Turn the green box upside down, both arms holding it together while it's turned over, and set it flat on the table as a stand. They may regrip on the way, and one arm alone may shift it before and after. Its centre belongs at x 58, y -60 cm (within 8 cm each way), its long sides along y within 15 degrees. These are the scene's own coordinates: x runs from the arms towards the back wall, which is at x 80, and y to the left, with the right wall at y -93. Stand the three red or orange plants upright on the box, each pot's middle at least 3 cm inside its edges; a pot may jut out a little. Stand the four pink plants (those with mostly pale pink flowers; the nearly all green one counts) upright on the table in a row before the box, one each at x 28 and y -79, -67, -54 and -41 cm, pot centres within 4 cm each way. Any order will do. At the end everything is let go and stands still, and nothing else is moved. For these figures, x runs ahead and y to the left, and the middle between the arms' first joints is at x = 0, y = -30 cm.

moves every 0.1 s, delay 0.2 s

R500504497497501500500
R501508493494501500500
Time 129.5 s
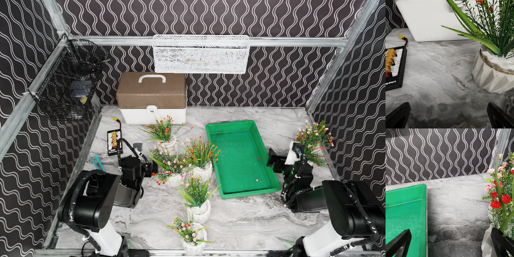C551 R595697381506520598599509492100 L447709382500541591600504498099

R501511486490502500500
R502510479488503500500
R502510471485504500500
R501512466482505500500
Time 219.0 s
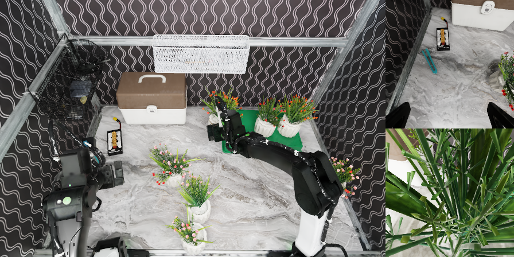C551 R535685408487555583599497517091 L430661339488570570598499517100

R553496543511532503500
R539508532510524503500
R523515521509515502500
R511514518511509503500
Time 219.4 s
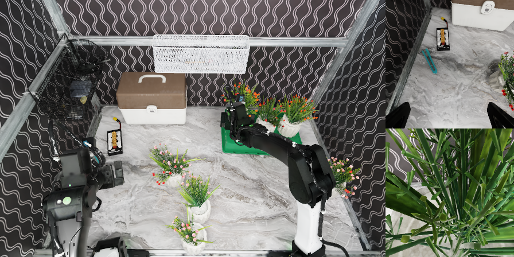C551 R552689419516552584599496484091 L430661339488570570598499517100

R506512514512506503500
R506515511511505503500
R506512510509504502500
R506507509508504501500
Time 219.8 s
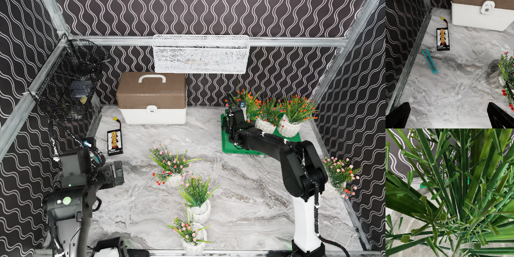C551 R554699421520552583598496479091 L430661339488570570598499517100

R505499509508503501500
R506499507506503501500
R506498506505503500500
R506498506505503500500
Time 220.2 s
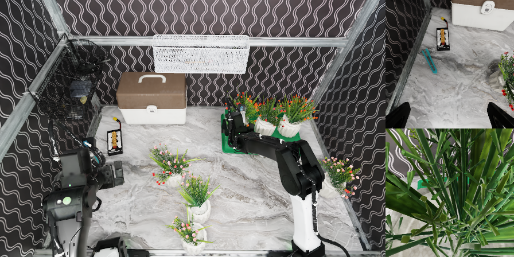C551 R554701421519550584598498479091 L430661339488570570598499517100

R505498505505503500500
R506498506505503500500
R505498505504503500500
R504498504503502500500
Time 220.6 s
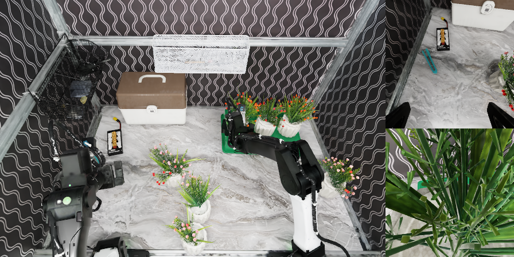C551 R554701422520549585598499478091 L430661339488570570598499517100

R504498502
R504498501
R503498501
R502498501
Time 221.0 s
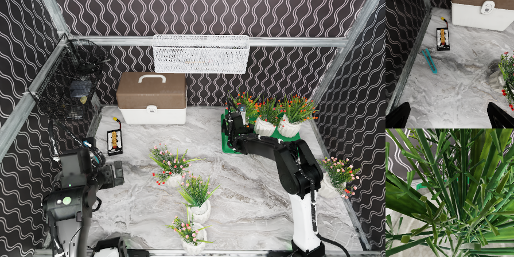C551 R554702423521547586597499477091 L430661339488570570598499517100

R500498500
R499498500
R498498500
R498498500
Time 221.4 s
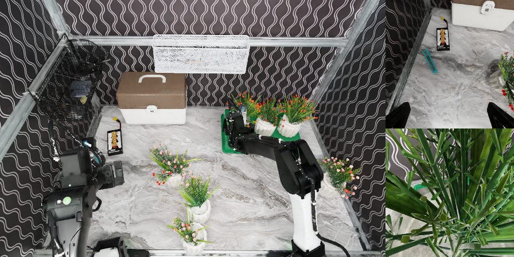C551 R555702423522547586597499476091 L430661339488570570598499517100

R498498500
R498498500
R498498500
R498498500
R499498500
hold
R500498500500500500514
R499498500500500500509
R500498500500500500507
hold
R499497495
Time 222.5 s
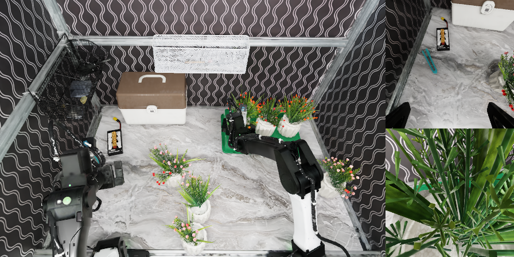C551 R556701423522546586597499475098 L430661339488570570598499517100

R498495489500501500500
R496489473
R494484458499502500500
R483474441499499500500
R476468432499496500500
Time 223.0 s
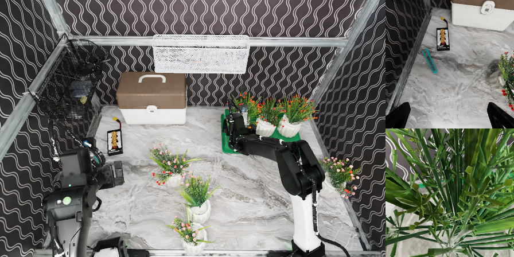C551 R556700418524546585597498474098 L430661339488570570598499517100

R470476428498481498500
R468488428496467496500
R472505437494456493500
R470513448494448492500
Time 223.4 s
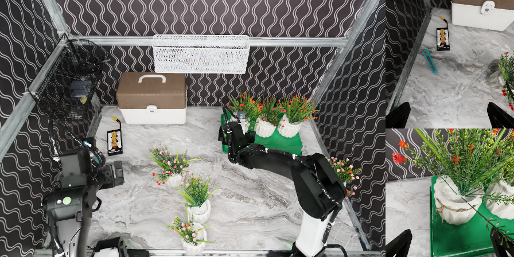C551 R547688396511545589599498489098 L430661339488570570598499517100

R470518453493444492500
R471520452493442492500
R475519450493442492500
R474518446493441493500
